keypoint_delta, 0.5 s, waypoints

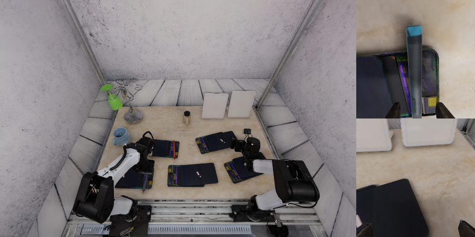R 380 810 511, 9 46 88, 100 0 -10, 91. L -189 832 322, 0 100 0, 99 0 -12, 36. Camera 891, -1 76 65, 100 1 0

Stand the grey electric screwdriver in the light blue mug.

R500500500 L501513511501500499500500497
